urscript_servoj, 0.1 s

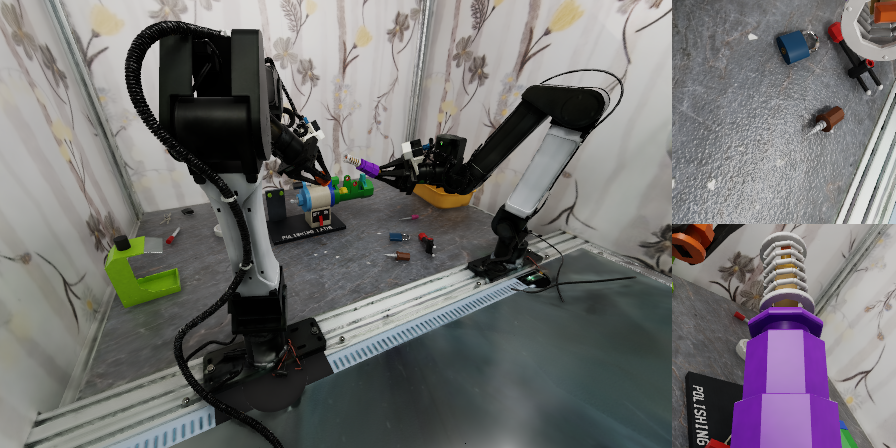R joints 19 79 18 63 -49 -33, 266 -78 197, 38 93 2, 76 -32 57, 16. L joints -20 82 75 -66 43 21, 235 100 218, -4 -70 -72, -74 -46 49, 28. Camera -328 326 430, 80 -37 -48, -42 -91 0
servoj([0.3279, 1.3766, 0.3136, 1.0992, -0.8512, -0.5779]) # right
rq_move(212) # right
servoj([-0.3422, 1.4299, 1.3090, -1.1543, 0.7557, 0.3651]) # left
rq_move(180) # left

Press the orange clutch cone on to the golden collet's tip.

rq_move(255) # right
servoj([-0.3463, 1.4484, 1.3688, -0.9972, 0.9316, 0.1360]) # left
rq_move(255) # left
